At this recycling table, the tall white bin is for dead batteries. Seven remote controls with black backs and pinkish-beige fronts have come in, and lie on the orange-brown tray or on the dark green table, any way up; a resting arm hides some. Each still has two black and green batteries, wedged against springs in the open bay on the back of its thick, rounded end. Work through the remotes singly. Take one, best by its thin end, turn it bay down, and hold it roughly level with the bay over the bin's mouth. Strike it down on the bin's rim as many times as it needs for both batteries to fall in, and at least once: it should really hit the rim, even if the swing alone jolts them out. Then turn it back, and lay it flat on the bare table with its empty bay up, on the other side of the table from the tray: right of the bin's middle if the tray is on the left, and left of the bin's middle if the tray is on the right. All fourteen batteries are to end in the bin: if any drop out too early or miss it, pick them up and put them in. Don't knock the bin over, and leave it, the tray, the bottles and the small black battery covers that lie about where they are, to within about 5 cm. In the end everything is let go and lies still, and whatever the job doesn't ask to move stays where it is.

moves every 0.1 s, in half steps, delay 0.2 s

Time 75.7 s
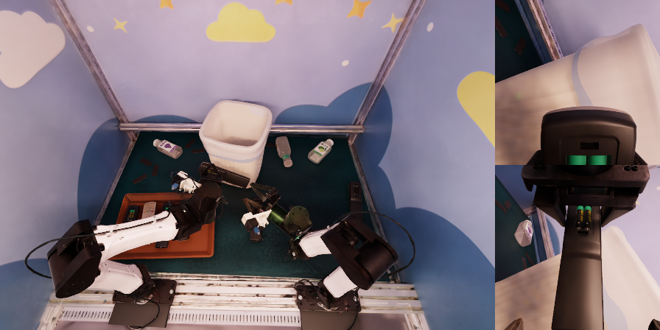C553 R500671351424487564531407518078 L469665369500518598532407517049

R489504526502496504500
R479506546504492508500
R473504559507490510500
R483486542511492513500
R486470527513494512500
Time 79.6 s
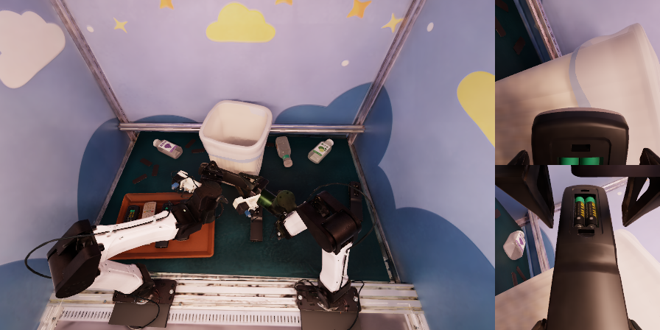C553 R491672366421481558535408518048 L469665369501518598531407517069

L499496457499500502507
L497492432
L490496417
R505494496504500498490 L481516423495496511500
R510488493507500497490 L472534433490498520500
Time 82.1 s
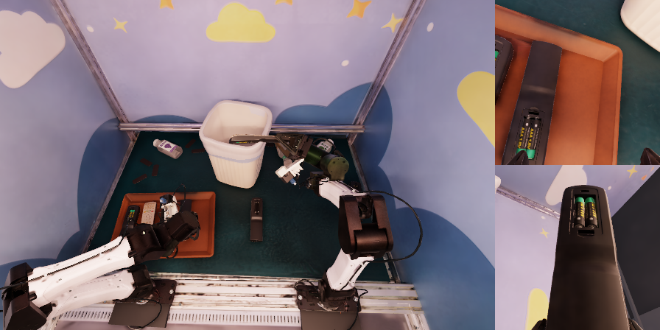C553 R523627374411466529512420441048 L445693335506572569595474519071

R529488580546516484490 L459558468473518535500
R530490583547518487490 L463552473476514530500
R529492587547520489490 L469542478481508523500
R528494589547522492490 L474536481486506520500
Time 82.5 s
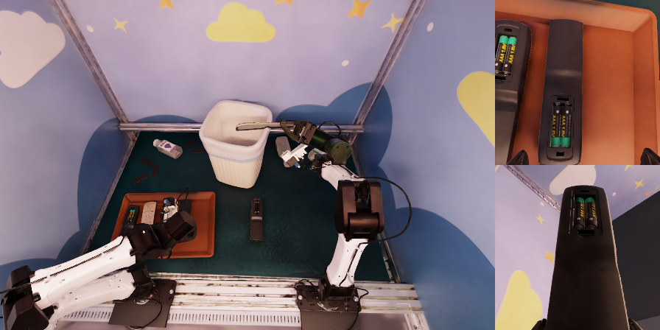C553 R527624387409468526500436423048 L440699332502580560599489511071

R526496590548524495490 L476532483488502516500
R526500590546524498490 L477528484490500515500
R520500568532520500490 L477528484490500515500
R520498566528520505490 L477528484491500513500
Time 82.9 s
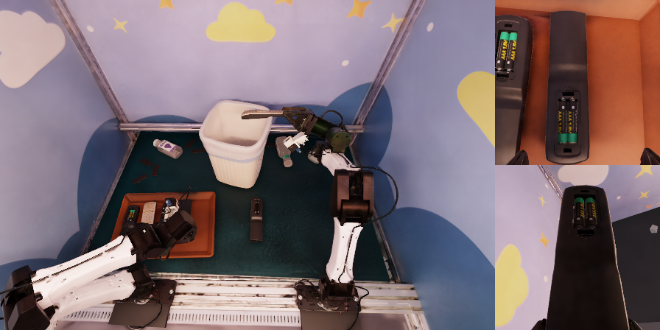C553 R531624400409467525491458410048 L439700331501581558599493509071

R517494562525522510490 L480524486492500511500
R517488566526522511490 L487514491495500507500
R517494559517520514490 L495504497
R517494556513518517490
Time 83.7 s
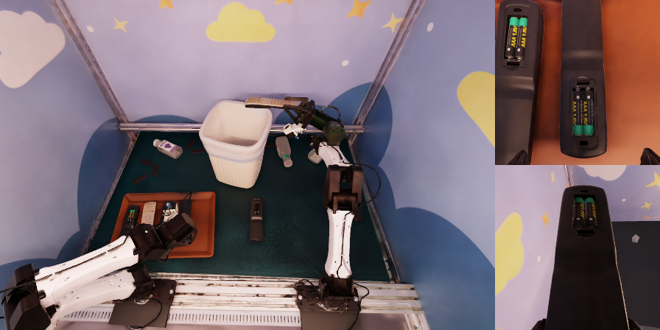C553 R534626413411461525480485403048 L436703329496584554600499509071

R512492545507516517490
R510494544506516516490
R509494539504514515490
R507492532500512514490
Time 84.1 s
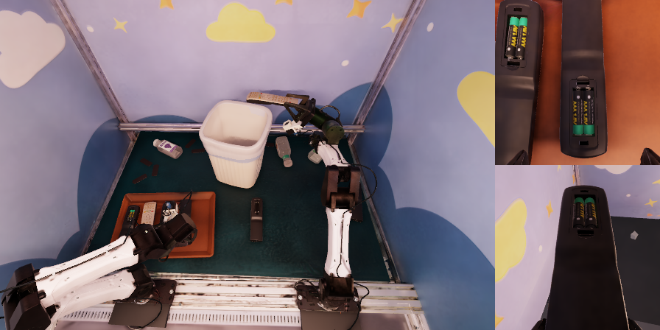C553 R535625416414457526476491403048 L436703329496584554600499509071

R506492526498508513490
R504490522498508513490
R504492522496508512490
R504494522495508514490
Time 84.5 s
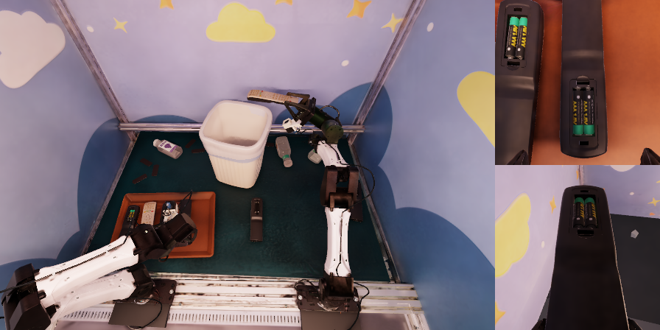C553 R536625418415455526474494404048 L436703329496584554600499509071

R502496521495506511490
R501500516497504508490
R500502510
R502502504
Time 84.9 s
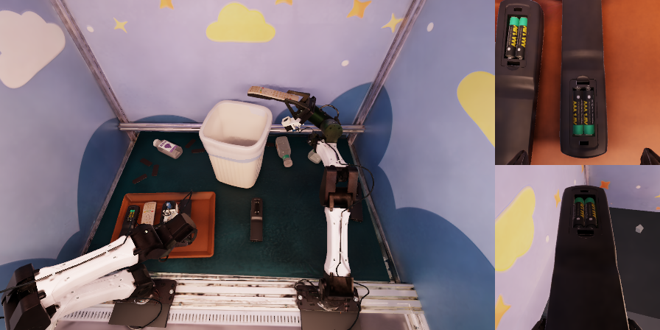C553 R536624420417452529472491404048 L436703329496584554600499509071

R501496498
R500492493
R500494493
R499496494
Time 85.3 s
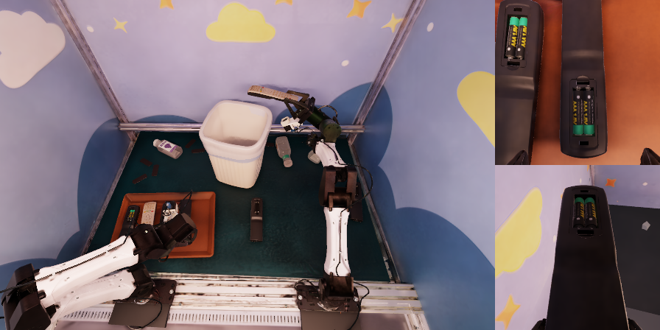C553 R536625422418451531471489405048 L436703329496584554600499509071

R499496494
R499496494
R499498494
R501498496
R500498497
hold
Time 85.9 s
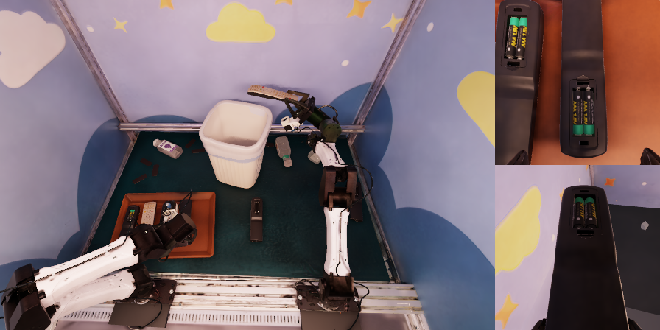C553 R536625421418451530471490405048 L436703329496584554600499509071

hold
hold
hold
R491508491497494490490
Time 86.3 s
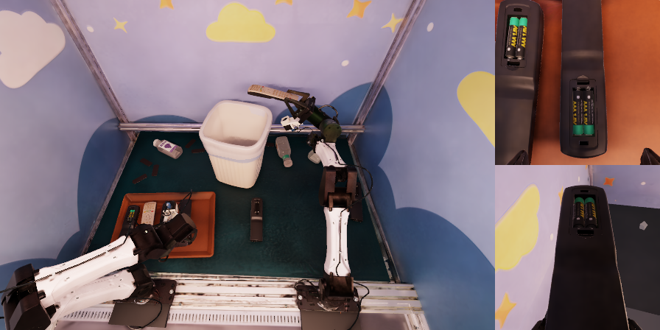C553 R536624421418451530471490405048 L436703329496584554600499509071

R486516485496486482490
R476544485493480468490
R470570491490476459490
R467602501483474451490
R469624510476472448490
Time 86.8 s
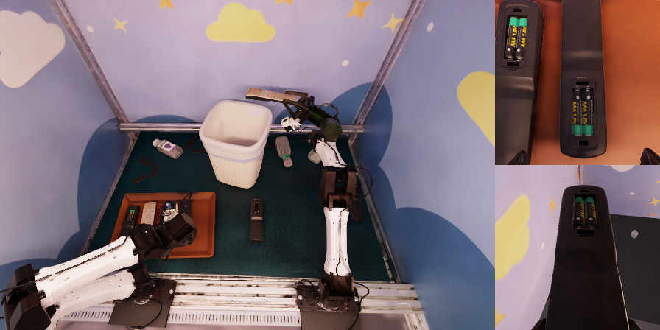C553 R534625418413457524476495403048 L436703329496584555600499509071

R472628515480488476490
R475624514485502504490
R493548507487500498490
R505454489495486477490
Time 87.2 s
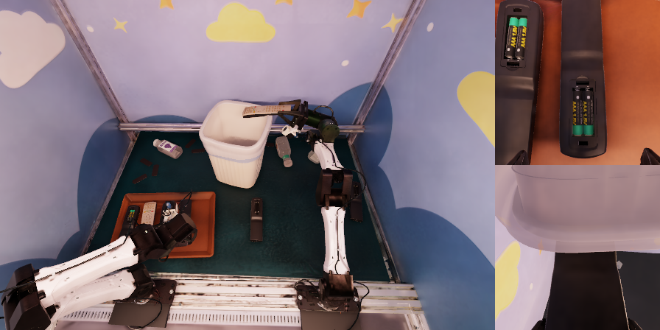C553 R530640419406472519483494402048 L436703329496584555600499509071

R516430492494490481490
R527424497490504507490
R533456516478514531490
R531442515489520543490
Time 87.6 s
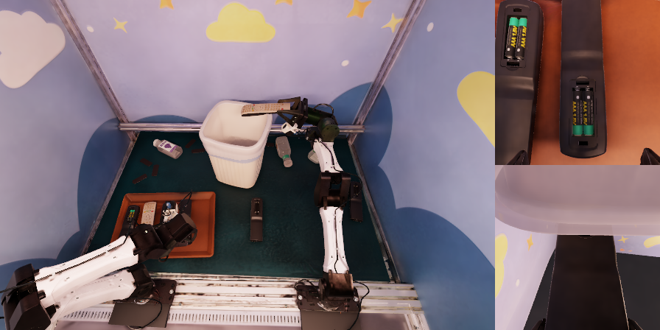C553 R530633416404474514485502401048 L436703329496584555600499509071

R512456501501512523490
R497478490505500496490
R485512487503488475490
R475542487500480463490
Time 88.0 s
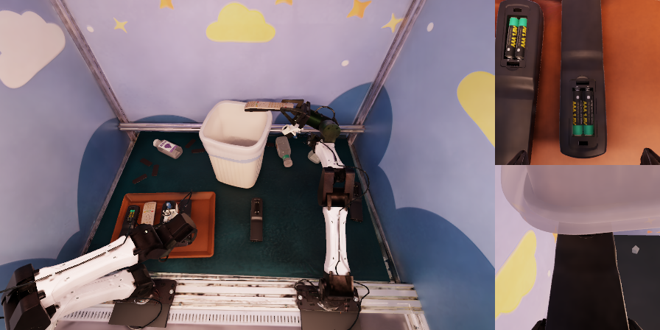C553 R533635421409467524480487403048 L436703329496584555600499509070

R473582500497492483490
R473622517489504509490
R490566515483498500490
R509450494497490483490
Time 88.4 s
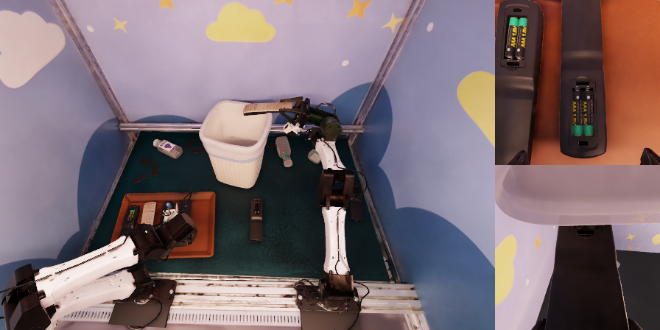C553 R531638418405474518483494402048 L436703329496584555600499509070

R520420490496492482490
R531422498489506509490
R532464520478516531490
R526458516489520543490
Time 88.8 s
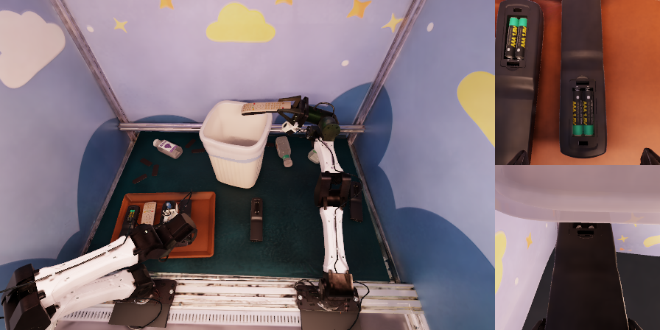C553 R530632416404474514485502401048 L436703329496584555600499509070

R517442500506518536490
R514430488514514525490
R506432482517508514490
R501444481513506509490
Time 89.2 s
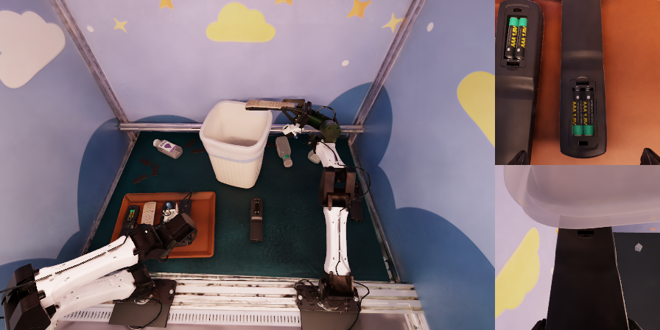C553 R534634421410464526478486403048 L436703329496584555600499509070

R499454484508504506490
R499456484507504505490
R498460486507502505490
R499474492
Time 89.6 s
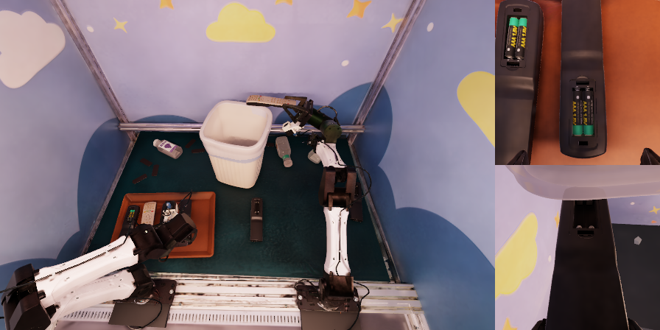C553 R535630420412460526476489404048 L436703329496584555600499509070

R498494499
R499508504
R501510506
R501510506
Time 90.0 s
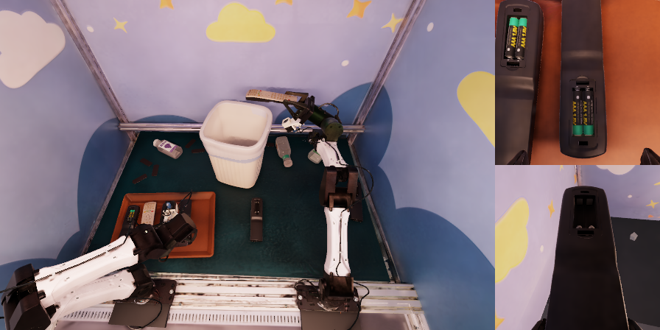C553 R534625418413457525476492403048 L436703329496584555600499509070

R501510506
R501510506
R501510506
R501510506
R501510506
R499508504
R499508504
R500508503
R500508503
R500508503
R500508503
R500508503
R500508503
R508506503492500504490
R512508504486502510490
R527508504473504520490
R537496497467506528490
R544464480470506535490
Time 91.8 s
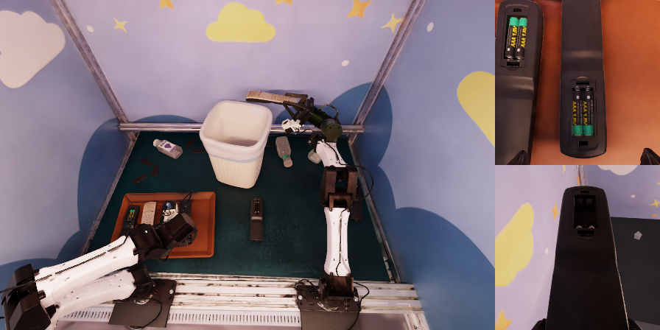C553 R535629420414457529476485404048 L436703329496584555600499509070

R551432463478508538490
R555422454481510540490
R557432455478512541490
R556448456477510543490
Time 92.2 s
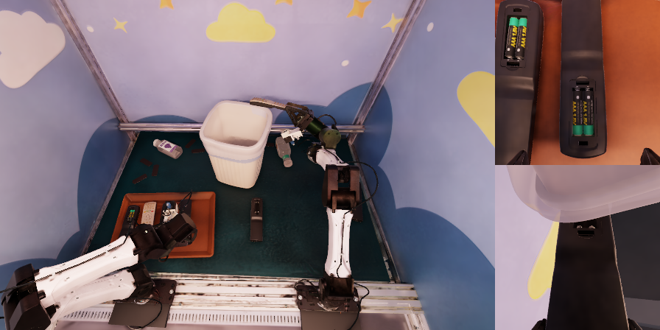C553 R539636422422455543477458412048 L436703329496584555600499509070

R553460460475510541490
R555468458475510541490
R555470454475510541490
R554470448477510543490
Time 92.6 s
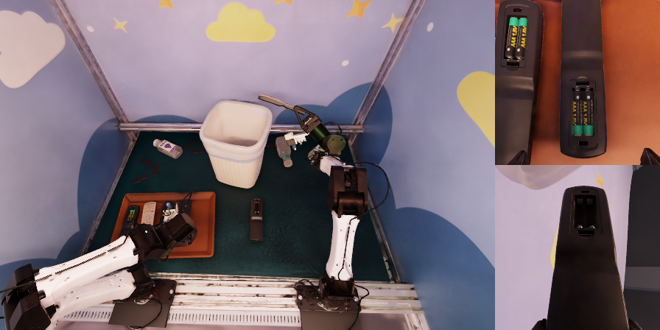C553 R546637419434451557482437424048 L436703329496584555600499509070

R553470447479510544490
R551474446479510544490
R550478444479510544490
R550484444479510544490
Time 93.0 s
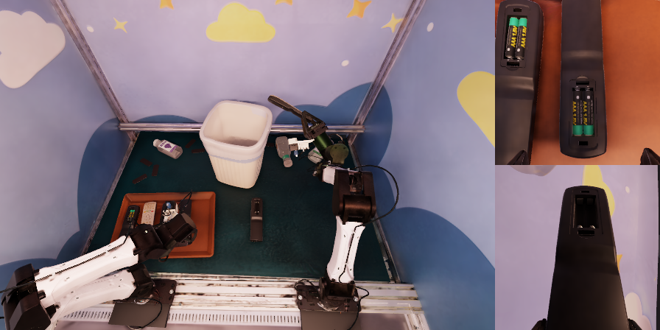C553 R554641415448452571491420440048 L436703329496584555600499509070

R550490444479510544490
R547498445477510545490
R545504444477510545490
R542508444477508545490
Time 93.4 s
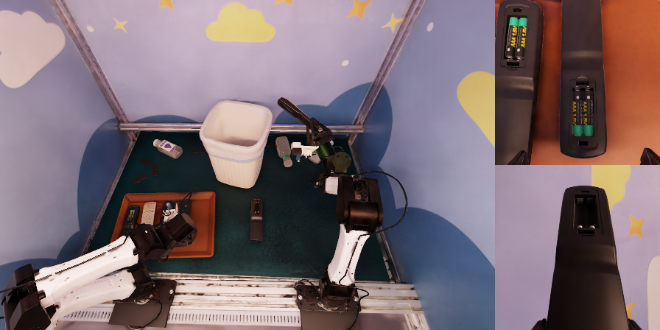C553 R560646410463457583505411456048 L436703329496584555600499509070

R541508443479508546490
R538512444479510546490
R536514442479510546490
R535518444481510548490
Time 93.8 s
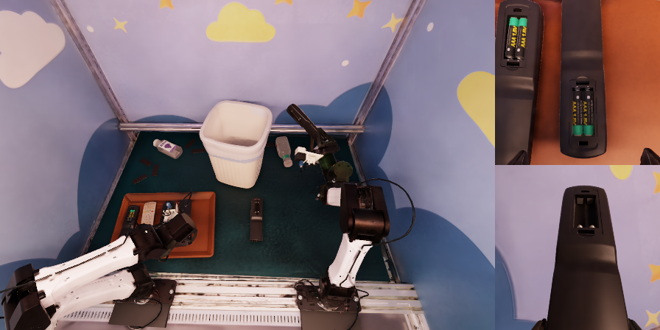C553 R567654404478467592522407472048 L436703329496584555600499509070

R534520446481508548490
R533526447481508548490
R532528449481508548490
R529530449482508549490
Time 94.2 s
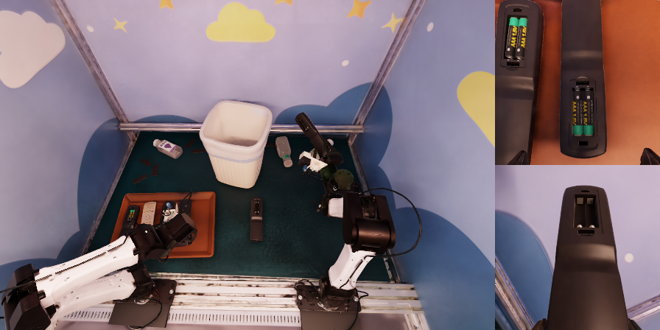C553 R572663397491481598540410485048 L436703329496584555600499509070

R529530452482508549490
R528532454482508549490
R529532457482508549490
R526534457481508550490
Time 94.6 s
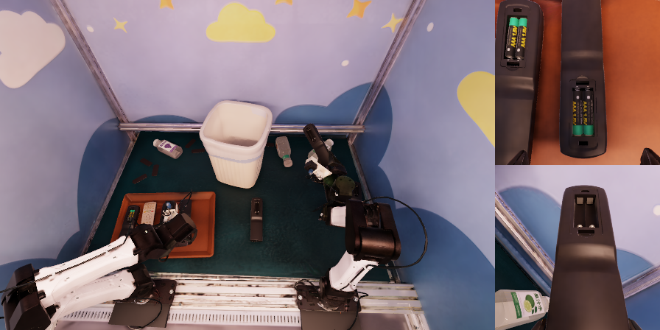C553 R578674391502496600558419496048 L436703329496584555600499509070

R525536459481506550490
R525536459483506552490
R522536459483506552490
R517536458483504554490
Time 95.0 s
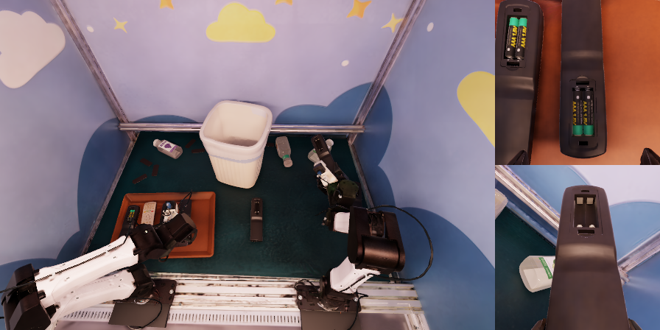C553 R584683385510513599575434502048 L436703329496584555600499509070

R512534459483504554490
R506534460486502554490
R503536461486502554490
R499540460487502557490
